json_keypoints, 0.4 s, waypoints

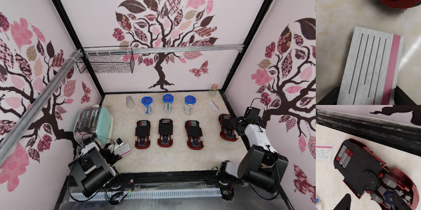R 271 -457 131, 50 -28 -82, -85 -33 -40, 55. L 163 330 23, 31 -39 -87, -77 -64 1, 73. Camera -150 49 860, 65 0 -76, -3 -100 -3
{"right": {"points": [210.9, -424.2, 229.6, 302.4, -444.9, 146.0, 238.7, -469.5, 115.7]}, "left": {"points": [125.5, 376.3, 126.7, 127.4, 299.8, 23.3, 198.6, 359.6, 22.1]}}

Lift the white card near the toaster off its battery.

{"right": {"points": [210.9, -424.1, 229.6, 302.5, -444.7, 146.0, 238.5, -469.5, 115.6]}, "left": {"points": [129.8, 377.0, 119.0, 141.2, 304.8, 15.9, 200.9, 356.5, 16.6]}}
